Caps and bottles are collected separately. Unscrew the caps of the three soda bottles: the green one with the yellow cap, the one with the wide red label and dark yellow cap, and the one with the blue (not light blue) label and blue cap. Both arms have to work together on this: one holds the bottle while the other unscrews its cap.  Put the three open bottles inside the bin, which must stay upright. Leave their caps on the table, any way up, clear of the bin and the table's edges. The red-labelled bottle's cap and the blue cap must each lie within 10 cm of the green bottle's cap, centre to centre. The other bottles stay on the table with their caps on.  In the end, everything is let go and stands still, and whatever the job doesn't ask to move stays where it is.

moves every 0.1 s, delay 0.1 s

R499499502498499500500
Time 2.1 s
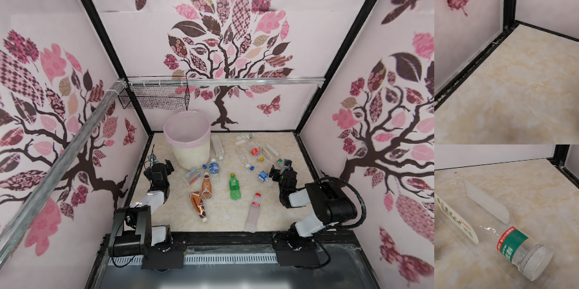C550 R595703373523532592597498477090 L415689371458534584588495547090

R498498503497498499500
R494493508493496498491
R492485514491494497491
R488481519487492497493
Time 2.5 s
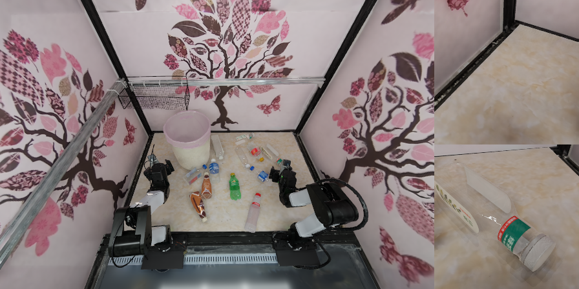C550 R595704373521537590598496479084 L415689371458534584588495547090

R485486518481489496500
R483495514476488495500
R482501510473487495500
R481502508472486496500
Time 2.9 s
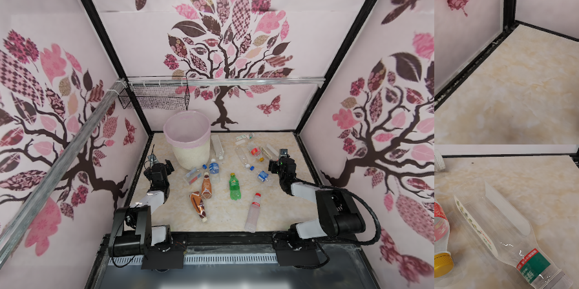C550 R591696382514548587599491488080 L415689371458534584588495547090

R481502507471486496500
R480504506471485497500
R480507504470485498500
R479506502470485499500
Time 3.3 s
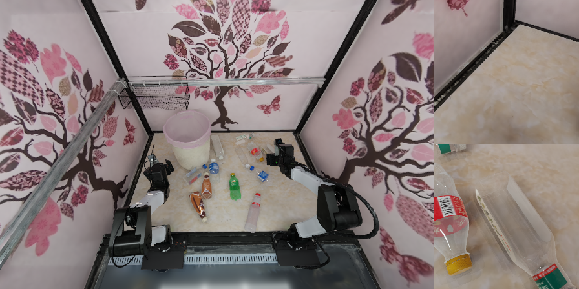C550 R586693388506566575599488503080 L415689371458534584588495547090

R478504502471485499500
R484504496478489500500
R485504493479489500500
R486505492480490501500
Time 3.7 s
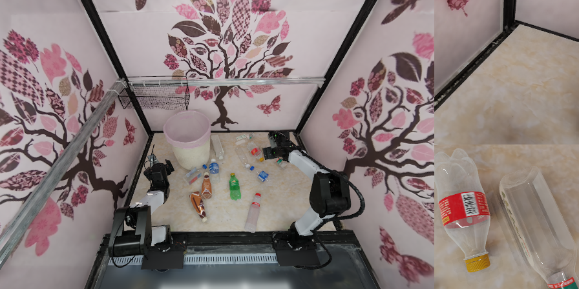C550 R581692393499580560598489517080 L415689371458534584588495547090

R485500498482490501500
R488500496486493501500
R489501493487493501500
R490501493488494501500
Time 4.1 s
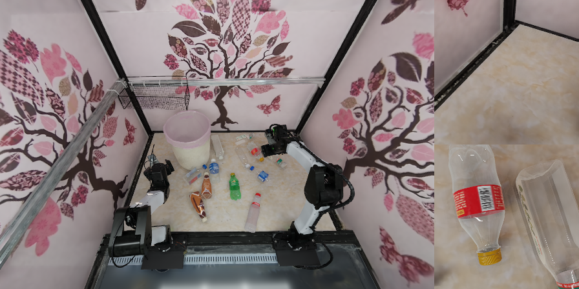C550 R578691395494588548597493525080 L415689371458534584588495547090

R490499497488494502500
R490498497489494502500
R490498496489494502500
R491499495490494502500
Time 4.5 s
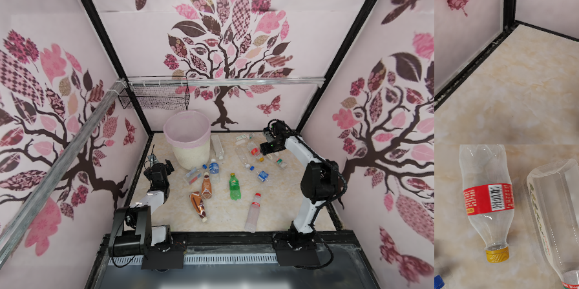C550 R576690396491591540596496529080 L415689371458534584588495547090

R492501493491495501500
R494502492493497501500
R495502491495498501500
R495501493496498501500
